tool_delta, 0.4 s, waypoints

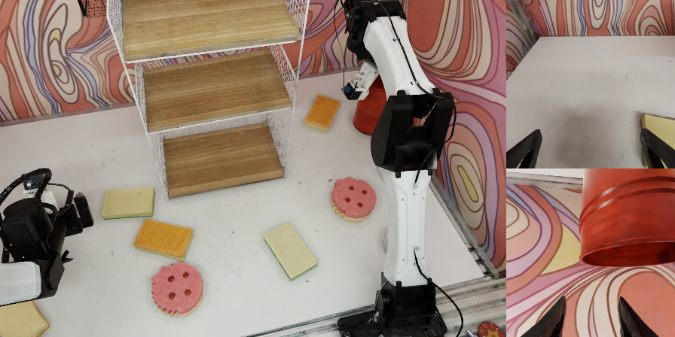R 339 574 698, 70 66 27, -33 -4 94, 48. L -426 699 422, -30 42 85, 95 6 31, 95. Camera 789, 0 81 59, 100 1 0

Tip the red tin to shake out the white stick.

R502495500503498496499
